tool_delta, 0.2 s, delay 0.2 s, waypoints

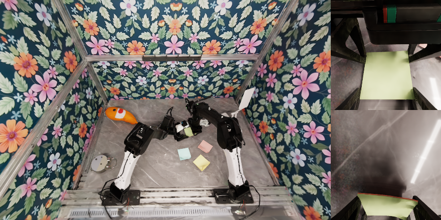R 197 866 532, 1 100 -2, 20 -2 -98, 75. L 141 879 521, 87 46 17, 19 0 -98, 75. Camera 893, -1 77 64, 100 1 0

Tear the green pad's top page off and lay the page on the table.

R498498494502499500497 L500500500500499500497
